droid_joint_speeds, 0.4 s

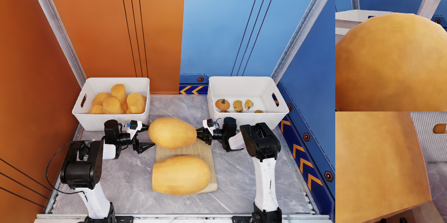R joints 9 134 61 61 -75 -12, 415 -77 60, 10 99 -6, 99 -10 2, 14. L joints 1 104 41 44 78 16, 347 141 141, 19 -98 -6, -98 -19 2, 93. Camera -129 57 873, 65 1 -76, 0 -100 -1

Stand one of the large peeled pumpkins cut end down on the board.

[-0.04, -0.14, -0.06, -0.51, 0.10, -0.34, 0.85, -0.13, -0.09, 0.16, -0.33, -0.17, -0.05, 0.00]
